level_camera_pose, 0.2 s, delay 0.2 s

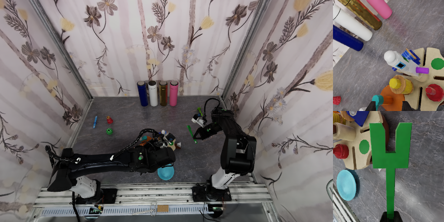R 175 748 420, -61 79 0, 68 53 51, 6. L -42 660 351, 11 50 86, 69 58 -43, 27. Camera 877, 0 77 64, 100 0 0
R544687355439579500568553551006 L490665338511550586569558457027

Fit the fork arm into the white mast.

R542685355436577499565555552000 L489665338511549586569558458028
